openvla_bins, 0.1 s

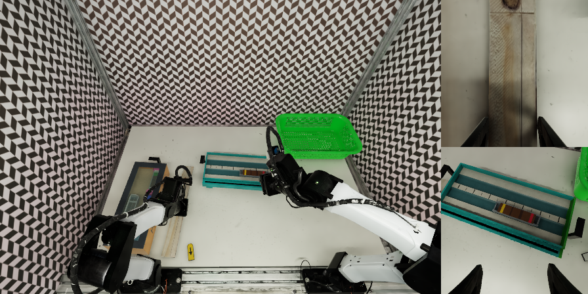R 173 108 774, -18 -2 98, 96 -20 17, 62. L -170 242 918, 5 21 98, 100 7 -7, 46. Camera 883, 1 -63 -77

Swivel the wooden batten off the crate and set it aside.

128 128 128 128 128 128 169 128 128 128 128 128 128 94
